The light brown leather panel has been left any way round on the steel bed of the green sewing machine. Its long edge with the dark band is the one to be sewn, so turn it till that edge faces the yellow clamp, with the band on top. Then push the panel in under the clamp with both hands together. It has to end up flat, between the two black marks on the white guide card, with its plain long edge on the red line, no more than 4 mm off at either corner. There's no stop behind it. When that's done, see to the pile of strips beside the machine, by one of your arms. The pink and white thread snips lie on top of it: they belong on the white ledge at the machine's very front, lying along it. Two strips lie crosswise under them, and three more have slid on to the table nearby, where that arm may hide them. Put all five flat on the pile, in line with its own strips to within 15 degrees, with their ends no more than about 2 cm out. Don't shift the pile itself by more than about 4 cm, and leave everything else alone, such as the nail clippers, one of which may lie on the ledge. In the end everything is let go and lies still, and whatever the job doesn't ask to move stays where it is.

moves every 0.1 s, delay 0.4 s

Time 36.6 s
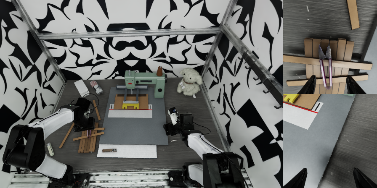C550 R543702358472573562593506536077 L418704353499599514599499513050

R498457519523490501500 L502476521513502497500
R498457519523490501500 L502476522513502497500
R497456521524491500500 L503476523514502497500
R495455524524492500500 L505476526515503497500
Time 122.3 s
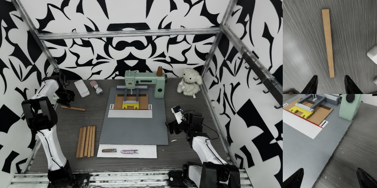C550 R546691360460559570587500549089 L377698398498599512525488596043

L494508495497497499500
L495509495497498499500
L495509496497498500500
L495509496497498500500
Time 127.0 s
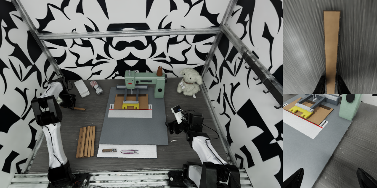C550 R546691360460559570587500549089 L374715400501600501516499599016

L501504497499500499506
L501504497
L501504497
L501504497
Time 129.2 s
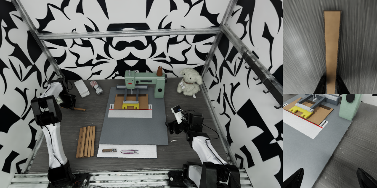C550 R546691360460559570587500549089 L374715399501600500516500599015

L510449486510515504500
L514462478509522504500
L516471475508526504500
L513473486509522504500
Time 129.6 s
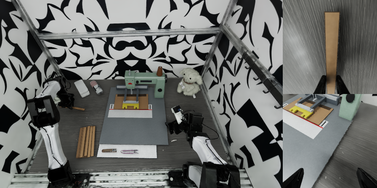C550 R546691360460559570587500549089 L375707396500600502516498599015

L515472490511523504500
L516473488512525504500
L513474489510520504500
L514473488511522504500
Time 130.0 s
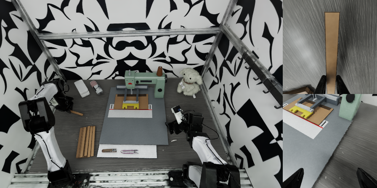C550 R546691360460559570587500549089 L379703385501600501529499596015

L515474488511524504500
L513477488510521503500
L514476487510522503500
L515477485510524503500
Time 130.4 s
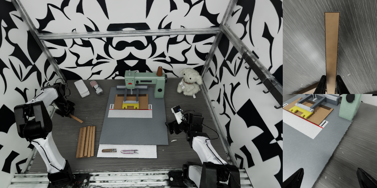C550 R546691360460559570587500549089 L384702375501600501548498588015

L514480488509520503500
L516479486509522503500
L516480484510524503500
L513482486509521503500
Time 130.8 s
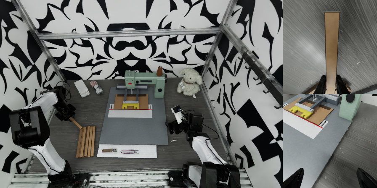C550 R546691360460559570587500549089 L388701366501600502564497577015

L514481484509522503500
L515482483509524503500
L513484486508520503500
L515483483508522503500
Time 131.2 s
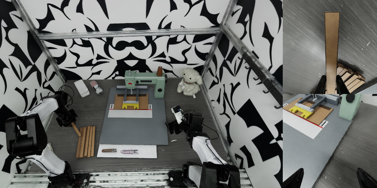C550 R546691360460559570587500549089 L393700358501600502576497565015

L515484480508524503500
L513486483507520503500
L513486481507521503500
L514488480506523503500
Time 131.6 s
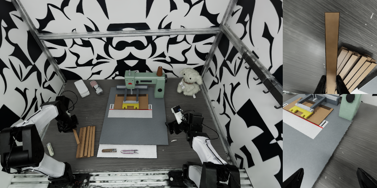C550 R546691360460559570587500549089 L398699348502600503588497548015

L511490484506519503500
L508495489505515502500
L504502495505511502500
L503510499504508502500
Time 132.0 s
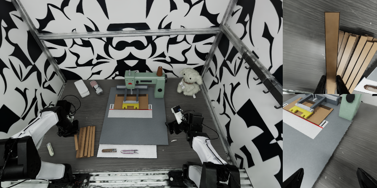C550 R546691360460559570587500549089 L403699340502600504595497530015

L502510505506506502500
L500507513508504502500
L500501515508504502500
L500501514506504502500
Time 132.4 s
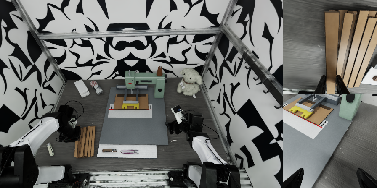C550 R546691360460559570587500549089 L406702332502600501598498518015

L500500514506503502500
L500502512505503501500
L500499511505503501500
L500499511504503501500
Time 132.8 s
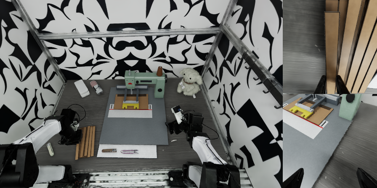C550 R546691360460559570587500549089 L406706331502600500599498516015

L500499512502503501500
L500501511501503501500
L500498512503503501500
L500493515506503501500
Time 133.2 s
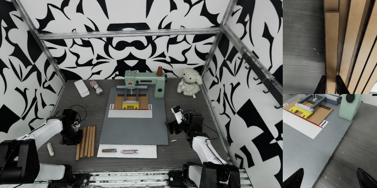C550 R546691360460559570587500549089 L406709331502600498599498516015

L500493515507503501500
L500493515507503501500
L500493515507503501500
L500493515507503501500
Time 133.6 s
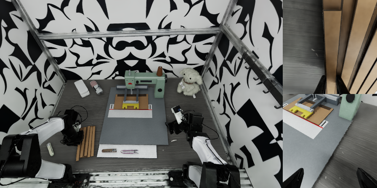C550 R546691360460559570587500549089 L406711330502600493599499516015

L500493515506502501500
L500493514506502501500
L499493511505501501500
L499496503
L499497498
L500498498
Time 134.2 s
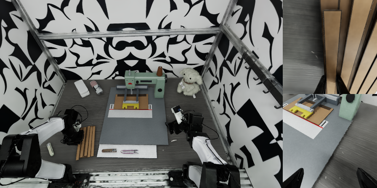C550 R546691360460559570587500549089 L406711332501600495599499514015

L500498497
L500499497
L500500497
L500500497
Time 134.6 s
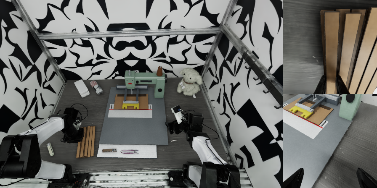C550 R546691360460559570587500549089 L406710335501600499599499513015

L500500498
hold
hold
hold
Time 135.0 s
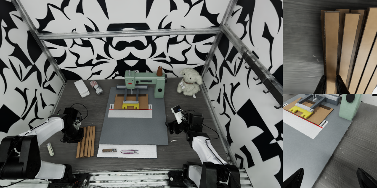C550 R546691360460559570587500549089 L406709335500600500599500513015

hold
L500500500500500500514
L500500500500500500512
L500500500500500500508
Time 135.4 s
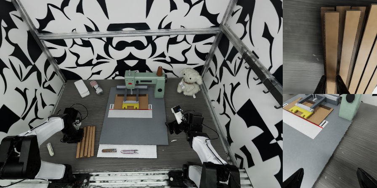C550 R546691360460559570587500549089 L406709334501600499599500513015

hold
hold
hold
L500494501504500500500
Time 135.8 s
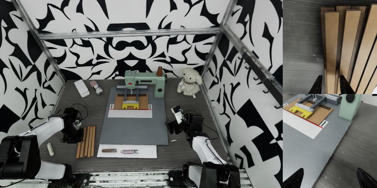C550 R546691360460559570587500549089 L406709334501600499599500513027

L500488501508500500500
L501478500514500500500
L502473496517500500500
L504472492518500500500
L505471491519500500500
L505475492519499500500
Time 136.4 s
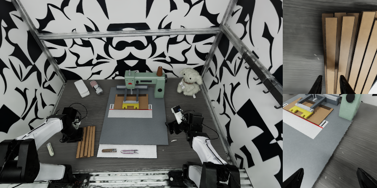C550 R546691360460559570587500549089 L406706336500600506599499513027

L505478492520499500500
L506488492505498500517
L506494491491498500517
L507501492479498500527
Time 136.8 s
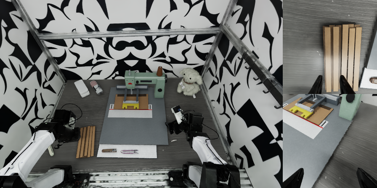C550 R546691360460559570587500549089 L407694335501595530599496511027

L507501493477498500518
L505500493483498500510
L505500491485498500519
L506501490485498499518
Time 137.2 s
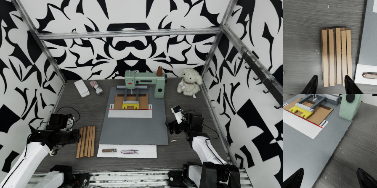C550 R546691360460559570587500549089 L409688332501593537599495510048

L507502491484498499509
L507503491484498499510
L508502491485499499510
L507502493489499498506
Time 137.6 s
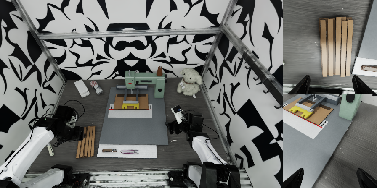C550 R546691360460559570587500549089 L411687331500598518599498512074

L505502495493499498500
L504502496496499498500
L503502497497499498500
L504502499498499498500
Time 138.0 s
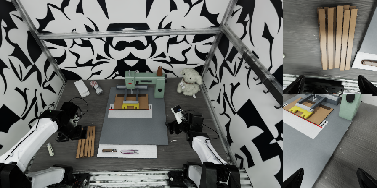C550 R546691360460559570587500549089 L412687329498600504599501512088

L504502499
L503501500
L502501500
hold
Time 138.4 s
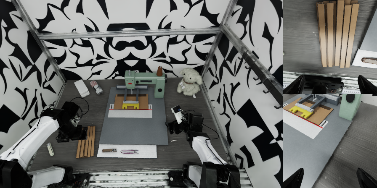C550 R546691360460559570587500549089 L413687328499600500599501512088

hold
hold
hold
hold
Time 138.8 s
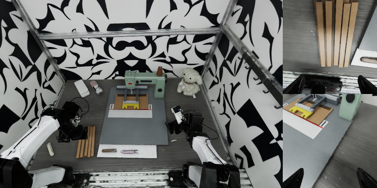C550 R546691360460559570587500549089 L413688328500600499599500513088

hold
hold
hold
hold
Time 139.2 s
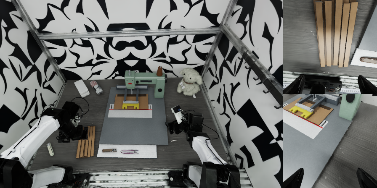C550 R546691360460559570587500549089 L414688328500600499599500513088

hold
hold
hold
hold
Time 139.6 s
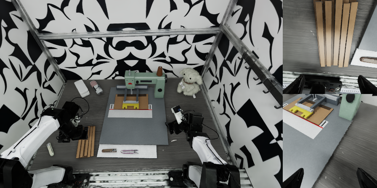C550 R546691360460559570587500549089 L414688328500600499599500513088

hold
hold
hold
hold
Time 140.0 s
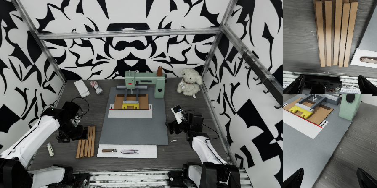C550 R546691360460559570587500549089 L414688328500600499599500513088

done
